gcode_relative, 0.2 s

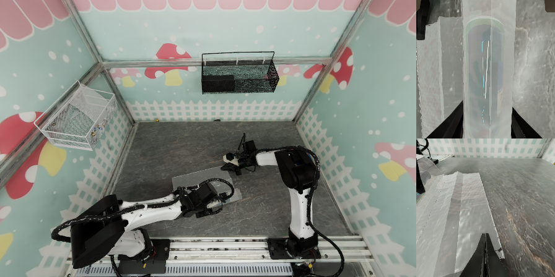R 367 -41 14, -5 90 -43, 100 6 1, 0. L 178 49 30, 32 -31 -90, -94 -25 -25, 54. Camera -58 45 796, 63 0 -77, -1 -100 0

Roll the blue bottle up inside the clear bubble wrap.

T1 G91 G1 X-0.2 Y0.1 Z-0.8
T2 G91 G1 X2.5 Y0.1 Z1.7 A-2.4 B8.8 C-0.1 S41.8
